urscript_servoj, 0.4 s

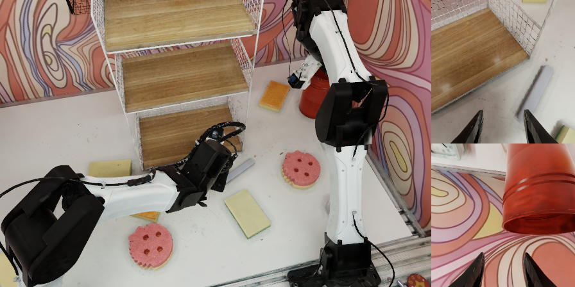R joints -7 135 143 -86 41 -109, 464 -470 214, 7 -67 -74, 99 13 -1, 43. L joints -58 116 71 0 -22 -17, 323 -99 72, 66 -35 -67, -51 -86 -4, 47. Camera -123 -9 789, 58 -12 -81, -22 -98 -1
servoj([-0.1187, 2.3480, 2.4876, -1.4982, 0.7086, -1.9050]) # right
rq_move(141) # right
servoj([-1.0150, 2.0215, 1.2357, -0.0045, -0.3796, -0.2898]) # left
rq_move(130) # left

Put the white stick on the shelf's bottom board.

servoj([-0.9500, 1.9931, 1.1860, 0.0708, -0.0565, -0.0138]) # left
rq_move(129) # left
